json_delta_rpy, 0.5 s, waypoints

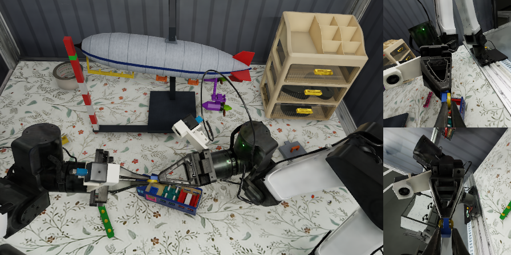R 159 19 192, -26 96 4, 40 14 -91, 11. L 150 62 196, 1 -99 -14, -92 5 -40, 3. Camera -122 2 696, 63 -6 -78, -4 -100 5

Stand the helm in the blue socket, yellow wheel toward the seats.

{"right": {"position": {"x": 0.4, "y": -0.2, "z": 0.8}, "rotation": {"roll": 0.1, "pitch": -0.1, "yaw": -0.2}, "grip": 0.32}, "left": {"position": {"x": 0.3, "y": -0.2, "z": -0.1}, "rotation": {"roll": 0.4, "pitch": 0.0, "yaw": 0.1}, "grip": 0.00}}
